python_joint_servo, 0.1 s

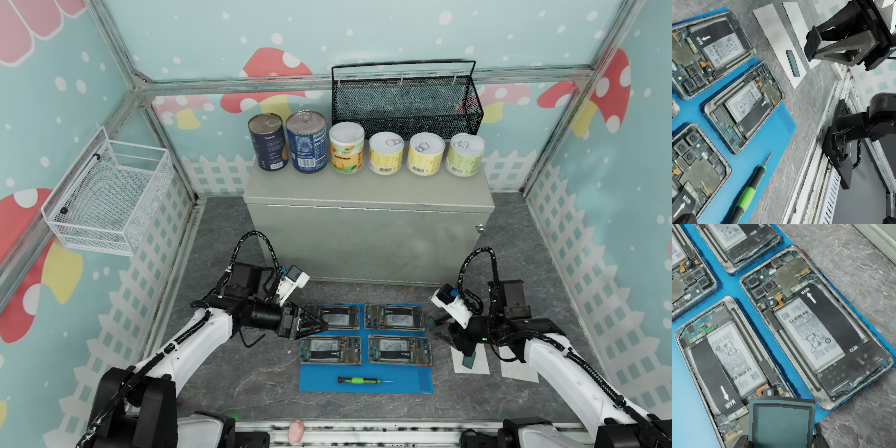R joints 5 67 33 -28 -41 -36, 241 -176 103, 30 67 -68, 81 -55 -18, 26. L joints -13 77 42 -29 64 3, 228 104 156, 1 -92 -38, -50 -33 80, 77. Camera -91 35 908, 62 3 -78, 2 -100 -3
right.servo_j([0.092, 1.167, 0.584, -0.495, -0.711, -0.630])
right.gripper.move(0.026)
left.servo_j([-0.222, 1.340, 0.738, -0.515, 1.119, 0.046])
left.gripper.move(0.077)

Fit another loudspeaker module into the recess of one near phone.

right.servo_j([0.180, 1.116, 0.520, -0.209, -0.798, -0.461])
right.gripper.move(0.022)
left.servo_j([-0.224, 1.393, 0.761, -0.451, 1.226, -0.075])
left.gripper.move(0.078)
